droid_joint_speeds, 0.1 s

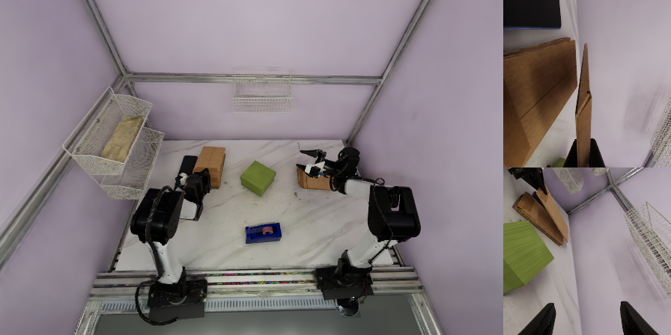R joints -7 97 49 36 -64 -71, 422 -200 216, 53 84 -10, 47 -20 86, 59. L joints -11 110 38 57 -2 -90, 470 214 102, 96 -16 -25, 25 -5 97, 6. Camera -115 77 875, 61 -8 -79, -9 -100 3

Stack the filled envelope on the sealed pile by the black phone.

[-0.01, 0.00, 0.01, -0.02, -0.03, 0.00, 0.35, 0.01, 0.02, 0.01, 0.02, 0.01, 0.00, 1.00]
